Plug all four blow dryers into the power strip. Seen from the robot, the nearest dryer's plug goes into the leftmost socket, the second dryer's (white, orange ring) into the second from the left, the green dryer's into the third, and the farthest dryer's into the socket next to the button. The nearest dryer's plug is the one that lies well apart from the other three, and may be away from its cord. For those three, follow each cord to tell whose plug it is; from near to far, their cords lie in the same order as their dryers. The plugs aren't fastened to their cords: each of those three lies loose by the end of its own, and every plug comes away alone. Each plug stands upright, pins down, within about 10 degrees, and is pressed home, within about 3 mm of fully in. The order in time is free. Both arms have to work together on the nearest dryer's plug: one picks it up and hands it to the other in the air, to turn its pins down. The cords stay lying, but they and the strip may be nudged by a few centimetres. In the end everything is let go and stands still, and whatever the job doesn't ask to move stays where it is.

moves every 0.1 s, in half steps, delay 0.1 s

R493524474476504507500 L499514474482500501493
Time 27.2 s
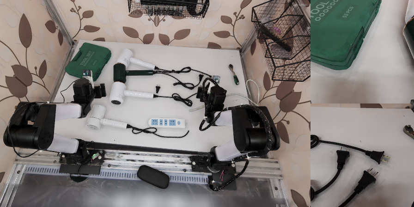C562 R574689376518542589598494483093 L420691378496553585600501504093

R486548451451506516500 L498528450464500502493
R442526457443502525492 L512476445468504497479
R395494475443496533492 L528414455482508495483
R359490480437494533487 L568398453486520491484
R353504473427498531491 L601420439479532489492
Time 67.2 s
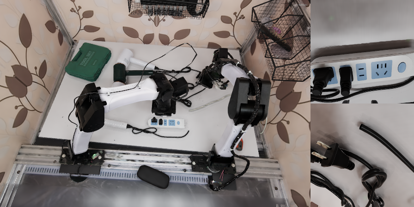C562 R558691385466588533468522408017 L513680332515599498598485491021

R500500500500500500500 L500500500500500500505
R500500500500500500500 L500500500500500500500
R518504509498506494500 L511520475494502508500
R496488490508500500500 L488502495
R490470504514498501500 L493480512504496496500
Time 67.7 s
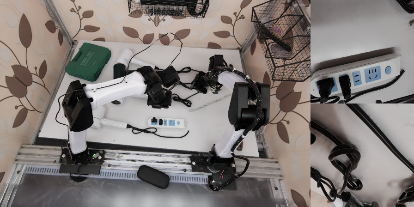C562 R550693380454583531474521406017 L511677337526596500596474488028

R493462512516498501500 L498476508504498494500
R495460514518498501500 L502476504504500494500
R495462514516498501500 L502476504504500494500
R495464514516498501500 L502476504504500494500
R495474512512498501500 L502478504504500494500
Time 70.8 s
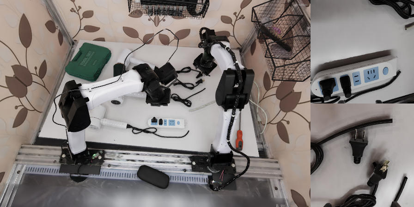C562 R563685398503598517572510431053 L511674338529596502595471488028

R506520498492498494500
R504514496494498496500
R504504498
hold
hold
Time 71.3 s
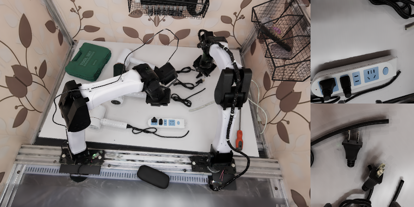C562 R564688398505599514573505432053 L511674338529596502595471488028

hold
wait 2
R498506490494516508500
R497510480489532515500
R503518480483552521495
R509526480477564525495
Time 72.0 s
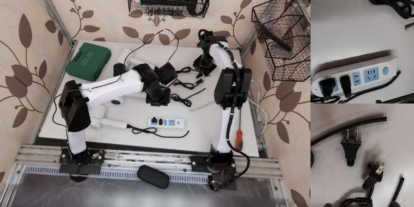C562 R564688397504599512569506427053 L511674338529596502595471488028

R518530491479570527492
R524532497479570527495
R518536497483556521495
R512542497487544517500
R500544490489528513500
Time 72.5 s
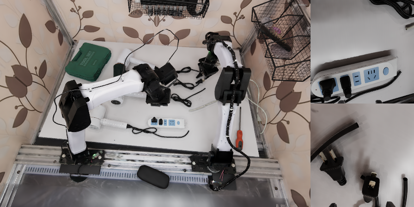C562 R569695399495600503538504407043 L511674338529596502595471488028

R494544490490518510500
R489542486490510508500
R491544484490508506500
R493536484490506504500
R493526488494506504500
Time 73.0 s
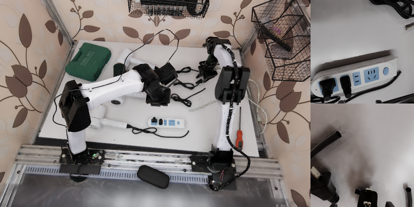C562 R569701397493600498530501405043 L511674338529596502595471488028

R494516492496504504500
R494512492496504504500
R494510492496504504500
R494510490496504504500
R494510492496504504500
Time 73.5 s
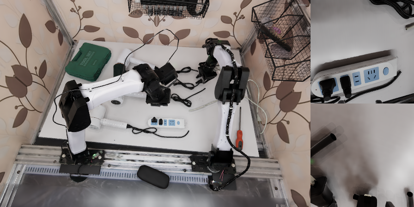C562 R569702397492600498529500404043 L511674338529596502595471488028

R496508494
hold
hold
hold
hold
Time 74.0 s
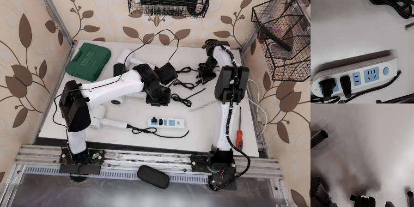C562 R569703396490599497528499404043 L511674338529596502595471488028

hold
R502502498500500500468
R502502498500500500468
R502500498500500500484
R502498500500500500492
R502498500500500500492
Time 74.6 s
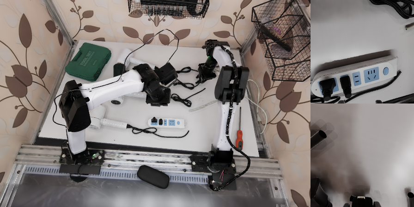C562 R568704396490599497528499404020 L511674338529596502595471488028

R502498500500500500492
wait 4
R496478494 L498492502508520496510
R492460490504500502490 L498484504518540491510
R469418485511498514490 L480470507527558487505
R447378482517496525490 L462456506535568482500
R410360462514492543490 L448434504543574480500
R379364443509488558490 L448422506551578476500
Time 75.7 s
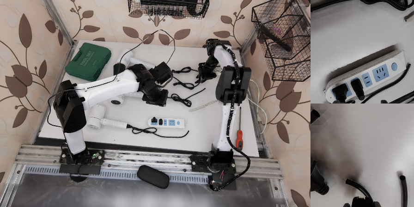C562 R565697394484599498528503404018 L506673340533594503588471462037

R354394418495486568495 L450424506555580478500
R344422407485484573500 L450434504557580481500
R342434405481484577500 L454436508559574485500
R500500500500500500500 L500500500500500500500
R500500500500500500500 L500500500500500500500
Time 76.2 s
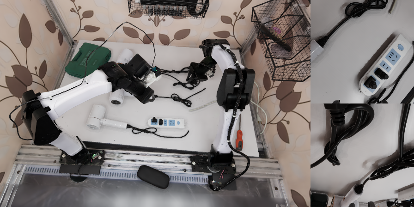C562 R541685380451586489532506405010 L495662343546588514562480424037

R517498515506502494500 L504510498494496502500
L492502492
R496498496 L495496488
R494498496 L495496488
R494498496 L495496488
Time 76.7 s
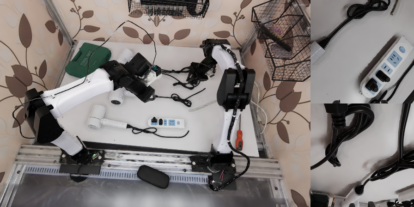C562 R544685381452587491531507405010 L496663344544589513564479426037

R494496498 L495496488
R494494500 L495496488
R496494502 L496494490
R498494502 L498494494
R498494502 L500496496
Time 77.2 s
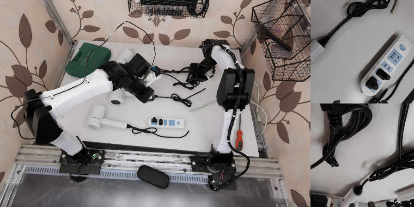C562 R543685381452587490531506405010 L495663343544589513563479425037

R498494502
R500494502
R500494502
R500494502
R525500511507500482508
R551504522512500463508
R574494543522502449523
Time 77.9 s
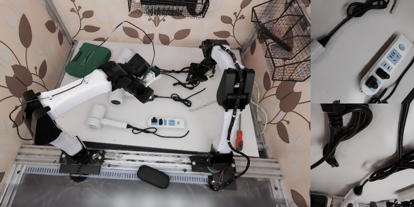C562 R544686381454588490532506405015 L495663343545589513563479425037

R587480562531504441519
R583476566534506444523
R575480559532508451514
R558492537522506461512
R543498524515506471505
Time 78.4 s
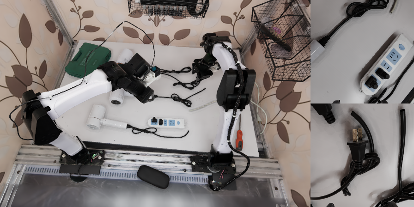C562 R555685389479598504533510406050 L495663343545589513563479425037

R531500513509504480500
R522498505505504486500
R516496505506504490500
R514494503506502490500
R512492503504502492500
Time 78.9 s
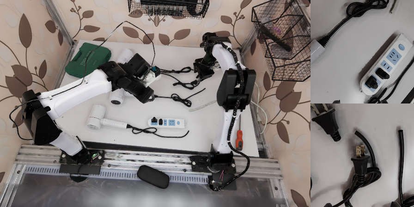C562 R558686391486599507533511406053 L495663343545589513563479425037

R512490503504502492500
R510488504506502494500
R508490504506502496500
R504494502
hold
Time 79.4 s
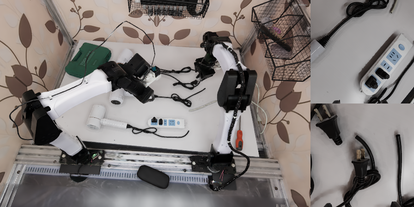C562 R560685391490599509533512406053 L495663343545589513563479425037

R500508500
R500508498
R500508498
R500508498
R500506498
R500506500
R500506500
R500504500
R500504500
R498522510492496506500
R497540520489490513500
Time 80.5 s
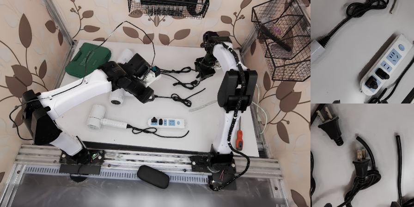C562 R560685391490599510533512406053 L495663343545588513563479425037

R495564530485486519500
R495582526483484521500
R497570512487488517500
R496552502493490512500
R490526508498494508500
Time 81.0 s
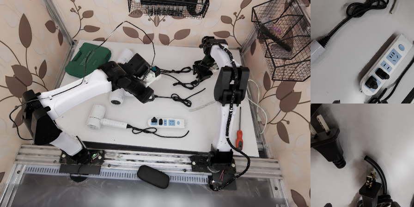C562 R560698396483599501537507407053 L495663343545588513563479425037

R489520517500496506500
R489518521498496504500
R487514525
R485508521
R483504515496496504500
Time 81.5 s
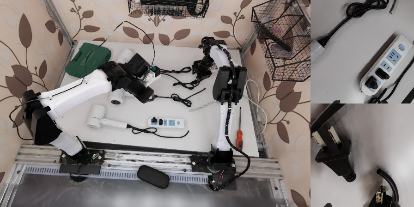C562 R560700400482598502538509408053 L495663343545588513563479425037

R480502511496496504500
R482502511494498504500
R486472495496494500500
R489444482496492496500
R492438456501480482500
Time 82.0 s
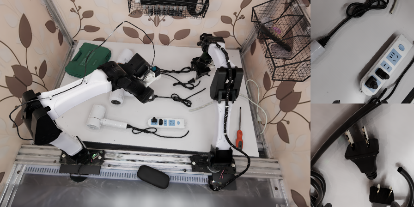C562 R558698404482598503539510408053 L495663343545588513563479425037

R494432446511468469500
R496438448515466467500
R499440476523470473500
R508458504521480483500
R514478509514490489500
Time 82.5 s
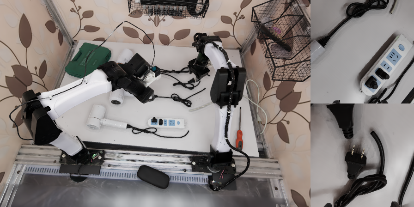C562 R555690393494600503554505416053 L495663343545588513563479425037

R512486509508494492500
R508486506506496496500
R508486504506496496500
R506486504
R504486502
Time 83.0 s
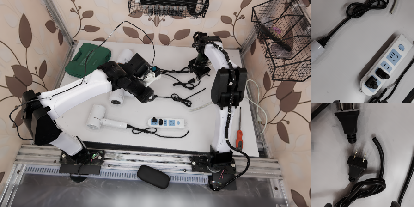C562 R556690394498600505557506418053 L495663343545588513563479425037

R502484502
R502486502
R500492500
hold
R500504500
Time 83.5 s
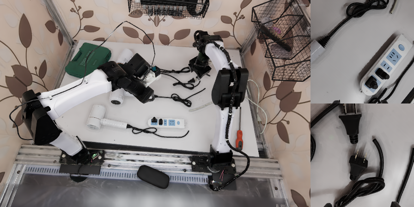C562 R556688394499600508558507419053 L495663343545588513563479425037

R500504500
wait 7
R502512506498518500500
R504520510498536500500
R505540518496548500494
R503560526492552498494
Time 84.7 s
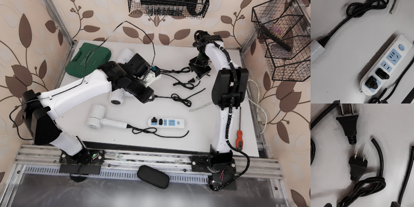C562 R556688395499600508551507414052 L495663343545588513563479425037

R503580526490544496494
R503586518486534497500
R502574508488522497500
R502558506490514496500
R502548502492510496500
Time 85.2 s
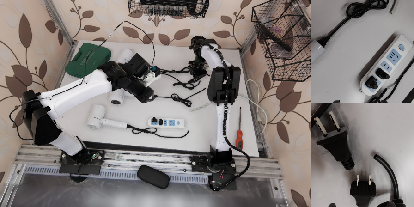C562 R557700398501600502533502405046 L495663343545588513563479425037

R502544504492506498500
R502536502494504498500
R502528500494504498500
R502522498496504498500
R502520498496504498500
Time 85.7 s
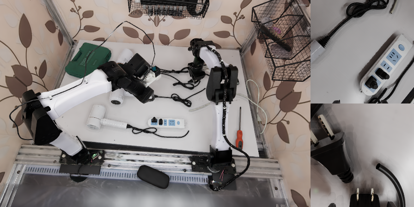C562 R557704399502600500531500405046 L495663343545588513563479425037

R502520498496504498500
R502520498494504498500
R502518498
R502514496
R502504492
R502498494
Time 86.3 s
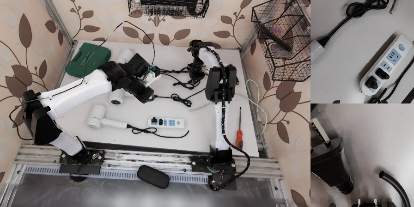C562 R557707399502600499529498404046 L495663343545588513563479425037

R502496496
hold
hold
hold
hold
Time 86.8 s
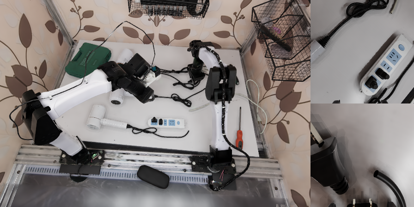C562 R557706398503600497529497404046 L495663343545588513563479425037

hold
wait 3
R500500500502500500470
R498500500502500500470
R500500500502500500485
R500500500502500500490
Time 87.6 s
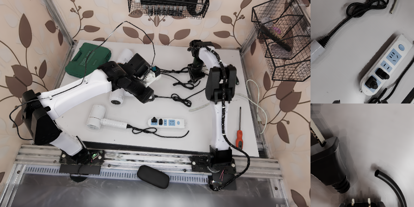C562 R557706399503600498529497404027 L495663343545588513563479425037

R500500500500500500490
R500500500500500500490
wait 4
R500488502504500500490 L508490510492484490500
R500478504508500502490 L519482519483468483500
R496456504514500503490 L530468541477450473500
R494434506520500505490 L539452560472438465500
R477404513529504517490 L542434584474432457500
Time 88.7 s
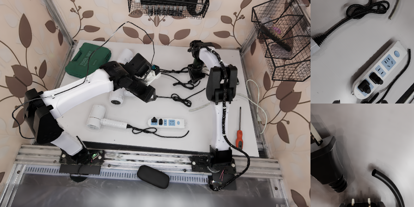C562 R557706398502600499529499404027 L497663344548587512571469437037

R461384522537508528490 L542426596474430453500
R436382503536512546490 L542440588478442459500
R419392482533512561490 L544454580482452465500
R404408462525512571490 L537480556487468477500
R396416459521510577490 L530494541491480484500
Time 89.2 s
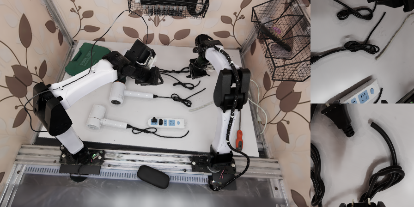C562 R551689394485598515521518404027 L506656358559578519580447471037

R390418463518508581490 L517492527496488490500
R388414463518504583490 L511482522502492492500
R388412459514500581490 L507472520504494492500
R390410455512496582490 L505470518506496492500
R394412455509490576490 L505470516506496492500
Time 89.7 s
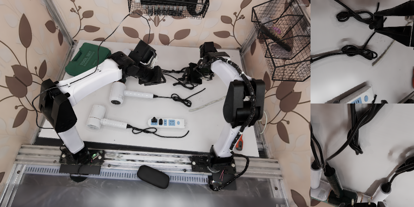C562 R536680381448583522504528404027 L508659361560578519580444479037

R400418454509488570490 L503474516506496494500
R414428460507486560490 L503476514506498494500
R426436465506486550490 L501484512504498496500
R443442477506488540490 L498492506
R455450482505488530490 L498496502
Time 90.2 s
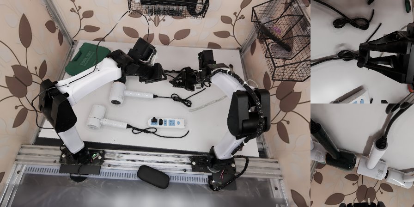C562 R523674371425563520497527404027 L509656363562576521579442478037

R467456489507490524490
R476460495509492518490
R480464495509492516490
R482462497509492514490
R482464497509492514490
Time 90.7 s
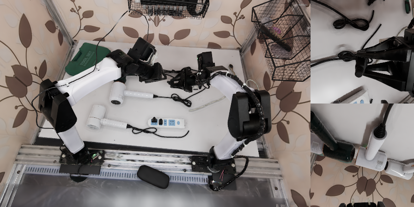C562 R520672370421558519496527404027 L509656363562576521578442478037

R482464497509492512490
R484468499506494510490
R488478501504496508490
R494486502
R498490504
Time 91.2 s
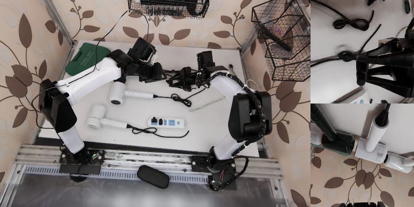C562 R518669369417554518498529404027 L509655363562575522578442478037

R500494504
R500496504
R500496504
R500496504
R502498504
hold
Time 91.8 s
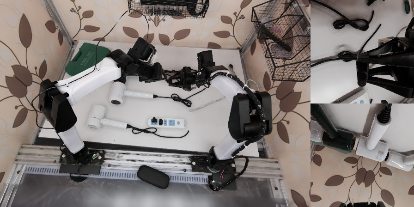C562 R517668369417553518498529404027 L509655363562575522578442478037

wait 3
L514510509500502496500
L531520519498504492500
L543536522498504492500
L549554522
L543562514496502500500
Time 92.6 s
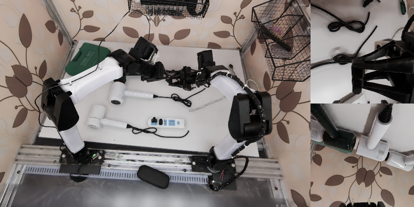C562 R517667370417552518498530404027 L512657365564574521576440478037

L538558506494502502500
L530542503
L522528499
L520516497
L520512495
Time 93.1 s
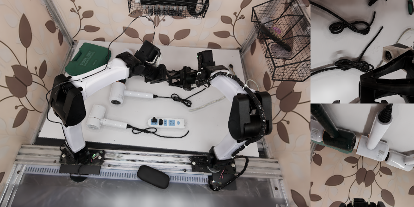C562 R517667370417552518498530404027 L515663367563575519577440480037

L518514495
L518514495
L514514497
L508514500
L504508500
